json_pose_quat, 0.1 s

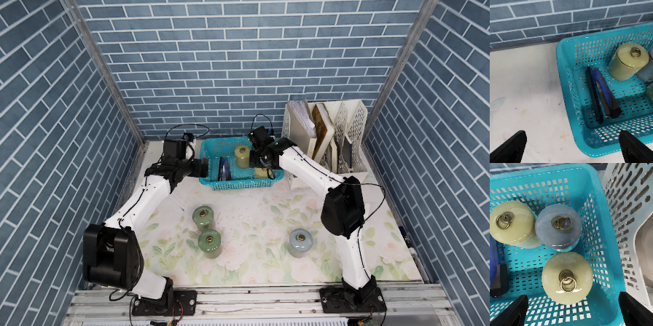R 468 -54 157, 56 -3 -83, -8 -100 -1, 90. L 433 228 200, 73 -13 -67, -17 -98 0, 89. Camera -125 29 883, 63 1 -78, -1 -100 -2
{"right": {"position": [0.468, -0.054, 0.157], "rotation": [0.006, 0.956, -0.040, 0.292], "gripper": 0.090}, "left": {"position": [0.433, 0.228, 0.200], "rotation": [0.037, 0.910, -0.079, 0.405], "gripper": 0.089}}

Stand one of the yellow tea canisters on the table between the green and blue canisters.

{"right": {"position": [0.477, -0.053, 0.151], "rotation": [0.013, 0.957, -0.036, 0.288]}, "left": {"gripper": 0.090}}
